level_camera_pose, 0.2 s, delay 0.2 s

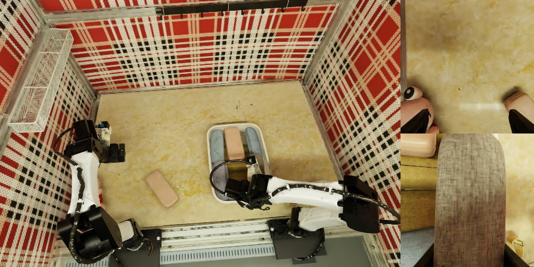R 205 877 292, 26 80 54, 95 -32 3, 61. L -359 806 385, -3 92 39, 100 0 6, 89. Camera 977, -2 86 51, 100 2 0
R551719323526580554595468503061 L410701346497592539600500506089

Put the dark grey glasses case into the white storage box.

R554724323529579554593464501025 L409701347500591540600499502089
